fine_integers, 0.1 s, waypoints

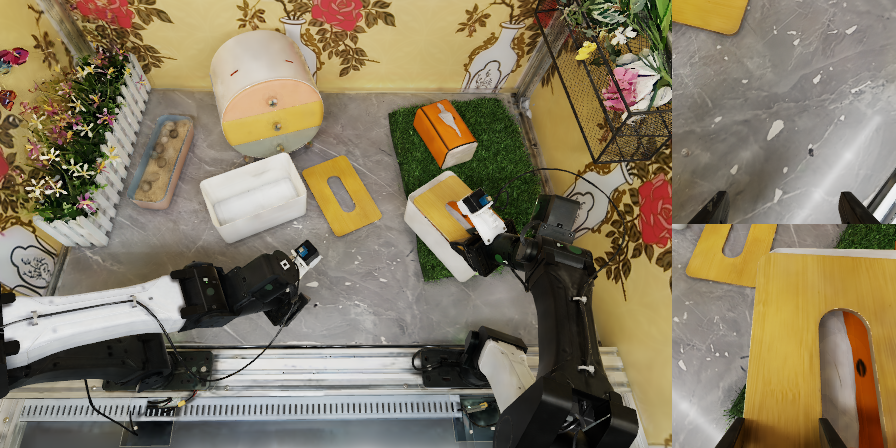R 230 -290 132, 54 41 -74, 60 -80 0, 44. L 141 45 100, 36 -43 -83, -77 -64 0, 64. Camera -103 -20 846, 46 -2 -89, -1 -100 2
22968,-29031,13247,-25919,-8645,-10053,4444,14081,4477,10002,25268,-11762,7755,6372

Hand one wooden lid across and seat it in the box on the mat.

22828,-28794,12905,-25738,-8776,-9846,2980,14089,4495,9968,25263,-11798,7710,6394
